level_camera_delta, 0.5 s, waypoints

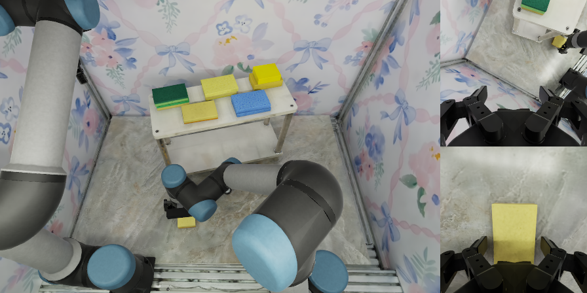R -156 1004 391, 1 100 0, -99 1 -10, 85. L -417 507 620, 0 100 0, 50 0 -87, 85. Camera 1034, -2 82 57, 100 2 0

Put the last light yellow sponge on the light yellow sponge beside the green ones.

R500511496500501500460 L500500500500500500499
